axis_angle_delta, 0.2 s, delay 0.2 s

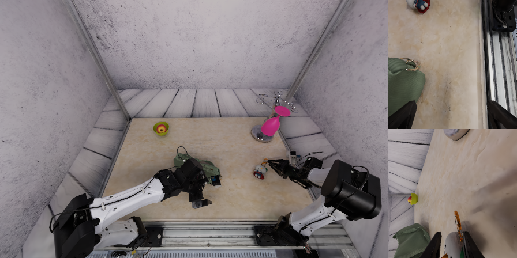R 330 -375 57, 70 54 -46, -17 -50 -85, 26. L 152 2 140, 4 -66 -75, -100 -6 0, 86. Camera -60 59 803, 66 0 -75, -1 -100 -1

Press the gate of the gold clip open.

right position: -2.7 -1.9 3.9; rotation: 0.66 -0.44 0.61 0.7; gripper: 4.3
